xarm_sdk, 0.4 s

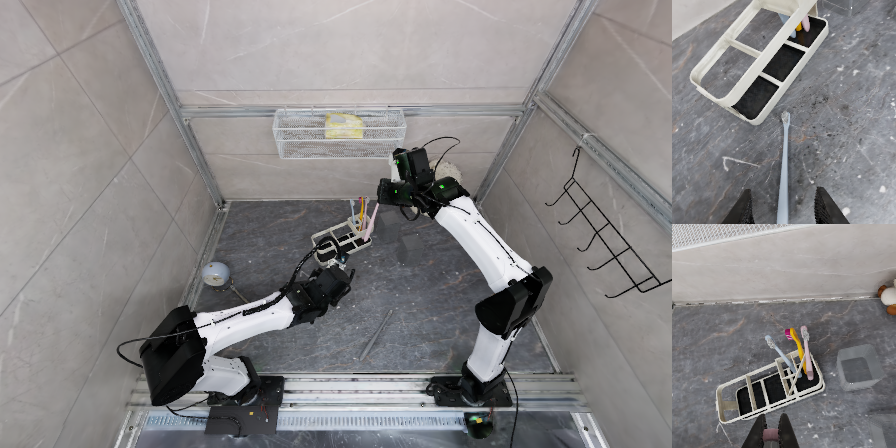R 453 -74 330, 70 33 -63, 16 -94 -31, 9. L 276 80 146, 75 -14 -64, -40 -87 -28, 33. Camera -135 56 877, 65 1 -76, 0 -100 -1
right.set_servo_cartesian([453.0, -74.0, 329.8, -154.0, -45.2, -9.5])
right.set_gripper_position(82)
left.set_servo_cartesian([276.4, 79.7, 145.7, -156.5, -45.6, -42.1])
left.set_gripper_position(297)

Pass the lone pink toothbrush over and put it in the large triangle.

right.set_servo_cartesian([487.4, -87.1, 384.3, -162.4, -64.3, 9.0])
right.set_gripper_position(0)
left.set_servo_cartesian([270.7, 117.4, 82.8, -176.5, -29.3, -29.6])
left.set_gripper_position(307)
